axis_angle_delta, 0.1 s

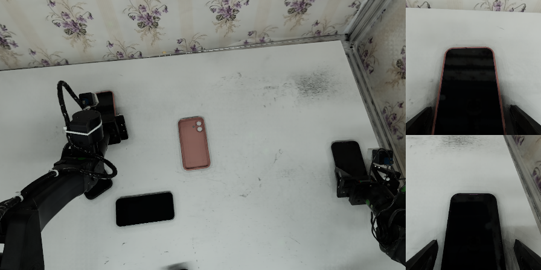R 312 -433 27, 79 -7 -61, -6 -100 3, 92. L 552 224 13, 78 5 -62, 6 -100 0, 92. Camera 174 -15 761, 37 -5 -93, -13 -99 0

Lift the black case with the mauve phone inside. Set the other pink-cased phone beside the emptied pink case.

right position: 0.5 0.1 -1.2; rotation: 0.39 -0.92 -0.07 0.5; gripper: 9.2
left position: 0.9 0.2 -0.2; rotation: -0.64 -0.77 0.01 1.4; gripper: 9.3
